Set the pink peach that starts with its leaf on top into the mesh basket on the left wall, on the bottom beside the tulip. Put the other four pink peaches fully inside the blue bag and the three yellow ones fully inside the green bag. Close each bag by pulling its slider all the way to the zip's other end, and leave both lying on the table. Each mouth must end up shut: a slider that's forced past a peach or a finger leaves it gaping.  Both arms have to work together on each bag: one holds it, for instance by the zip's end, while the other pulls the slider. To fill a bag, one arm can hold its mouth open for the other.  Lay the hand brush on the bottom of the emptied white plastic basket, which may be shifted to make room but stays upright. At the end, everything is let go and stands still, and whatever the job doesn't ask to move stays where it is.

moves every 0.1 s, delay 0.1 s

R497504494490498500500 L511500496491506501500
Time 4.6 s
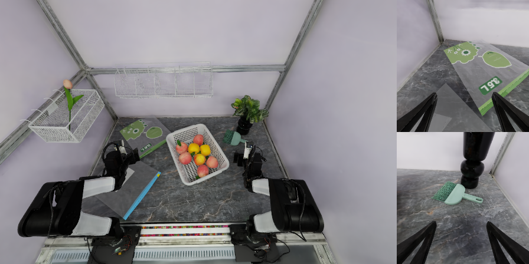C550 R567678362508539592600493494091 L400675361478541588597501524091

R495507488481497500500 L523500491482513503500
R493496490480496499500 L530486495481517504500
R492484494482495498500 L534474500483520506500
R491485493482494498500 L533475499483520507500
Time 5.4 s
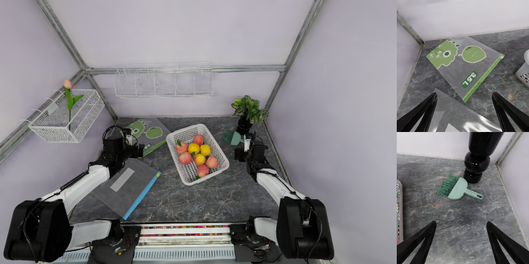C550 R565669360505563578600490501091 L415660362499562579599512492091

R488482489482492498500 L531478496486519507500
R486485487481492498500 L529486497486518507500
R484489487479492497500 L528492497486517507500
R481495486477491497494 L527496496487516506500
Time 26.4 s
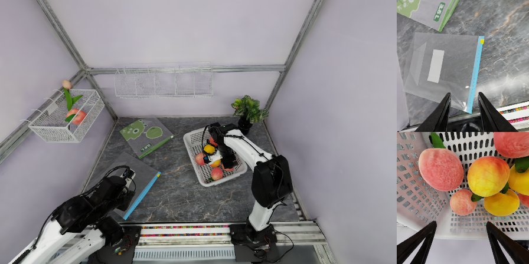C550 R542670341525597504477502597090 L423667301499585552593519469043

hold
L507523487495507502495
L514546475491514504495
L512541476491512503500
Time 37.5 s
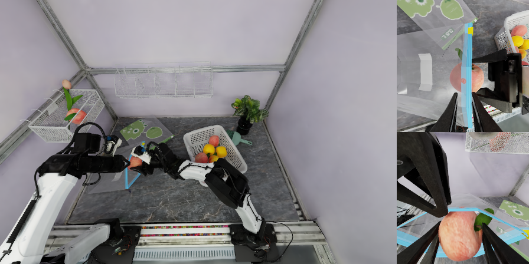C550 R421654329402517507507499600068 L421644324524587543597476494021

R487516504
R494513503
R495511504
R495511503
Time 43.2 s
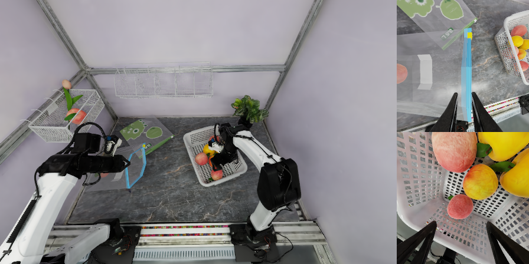C550 R529671332479597488575524561090 L421644324524587544597476494021

R500496497
R499498499
hold
hold
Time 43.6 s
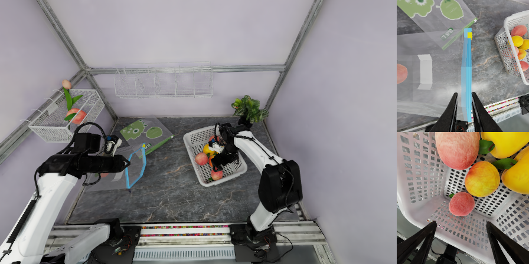C550 R529670332478597488575525562090 L421644324524587544597476494021

hold
hold
hold
R495514504502500501500
R490526507504500501500
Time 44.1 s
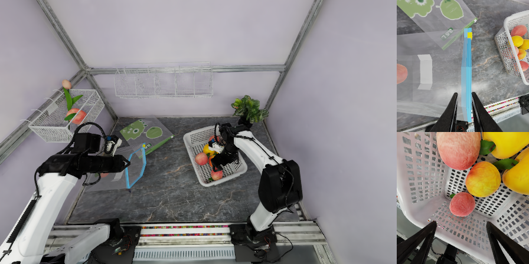C550 R529670331478597487575525561090 L421644324524587544597476494021

R488535507504500501500
R485535508505501501500
R487535504502501501500
R490537499499502500500
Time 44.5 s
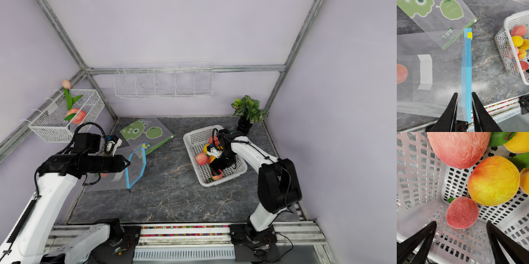C550 R527680329478597488574525563090 L421644324524587544597476494021

R492528501
R494517504
R495508508502502500495
R496505507502501500495
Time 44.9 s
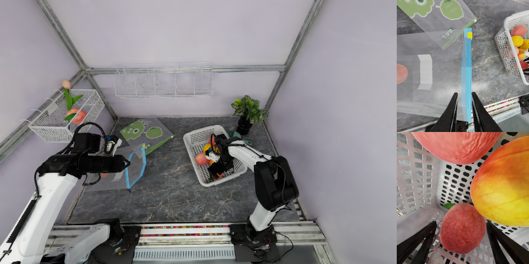C550 R526686328478597487574526562089 L421644324524587544597476494021

R496505505501501500491
R497505504500501499491
R498505503500501499491
R499504502500501499491
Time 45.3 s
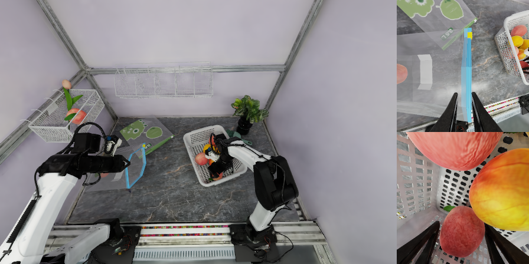C550 R525687329478597487574525562076 L421644324524587544597476494021

R500501502500501500491
R500500501500500500491
R500500500500500500491
R500500500500500500491
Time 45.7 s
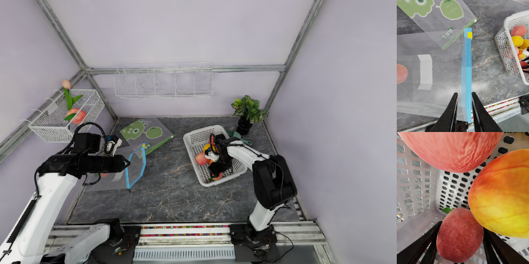C550 R525687329478597487575525561067 L421644324524587544597476494021

R500500501500500500491
R501500501500500500491
R501500501500500500495
R500500500500500500495
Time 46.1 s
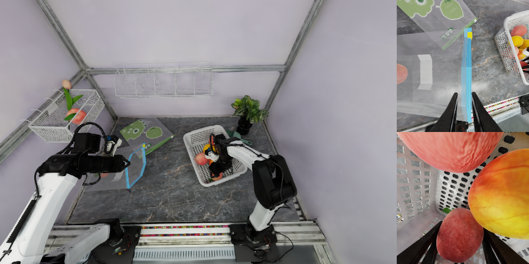C550 R525687329478597487575525561066 L421644324524587544597476494021

R500499501500500500495
R500499500500500500506
hold
hold
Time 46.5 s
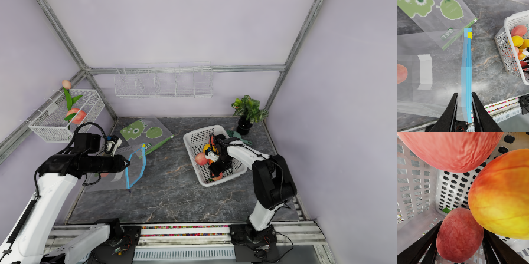C550 R525687329478597487575525561066 L421644324524587544597476494021

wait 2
R507474493496500498500
R514448486491500497500
R514427494495500499500
R513419500499499501500
R503426503505497505500
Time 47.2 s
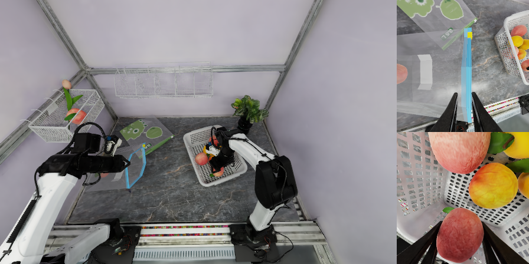C550 R526670333477596487576526560066 L421644324524587544597476494021

R493436505509495509500
R478456499511493513500
R466468496513491517500
R455477494515489520500
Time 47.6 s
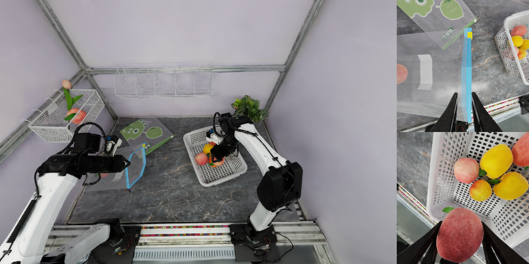C550 R522655336469595496571526565066 L421644324524587544597476494021

R448480496517488522500
R446482499519489523500
R445481502520490525500
R444479504521491526500
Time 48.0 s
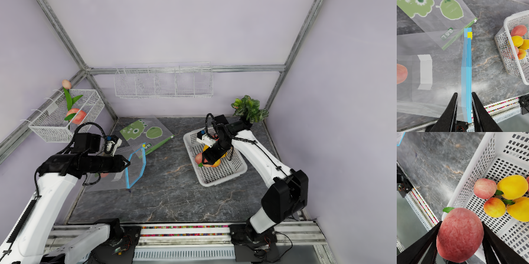C550 R507653333452588503557529577066 L421644324524587544597476494021

R443476505522491527500
R442474505522491527500
R443472505522491528500
R443469505523491528500
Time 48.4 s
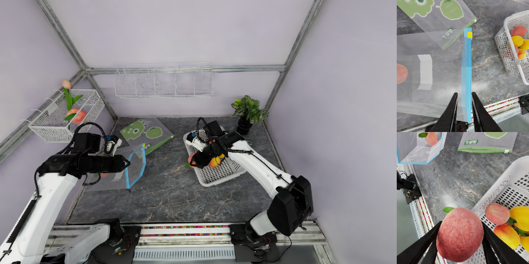C550 R492652331435575510544527586066 L421644324524587544597476494021

R444467505523491529500
R444465503523491529500
R445463502523491529500
R446462501523491530500
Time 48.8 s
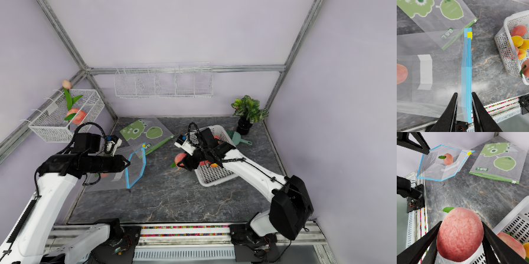C550 R476649330419558513530521593066 L421644324524587544597476494021

R446464501523490530500
R448472500521491527500
R449479499519491525500
R450482499516493522500
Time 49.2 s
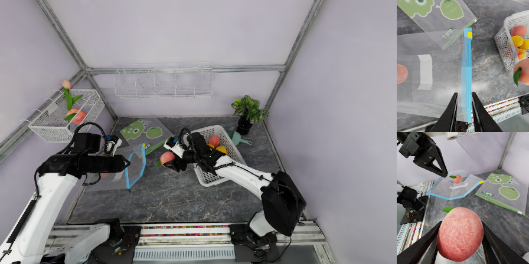C550 R461646329408537512517511598066 L421644324524587544597476494021

R451483500514494520500
R450485501512495517500
R448482503510495516500
R463475504509498514500
